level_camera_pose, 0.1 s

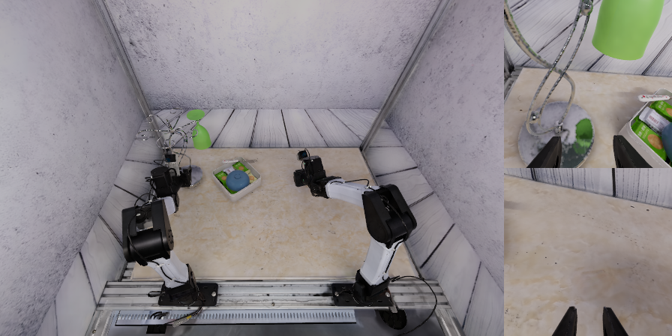R 224 771 625, -14 64 76, 97 -5 23, 21. L -297 718 603, 11 32 94, 99 -16 -6, 41. Camera 882, 0 76 65, 100 0 0
R556693406486564576597495523021 L426680401511532594599484494041

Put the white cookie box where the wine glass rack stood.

R547694408479569569595497532020 L430681400498542591598482511042
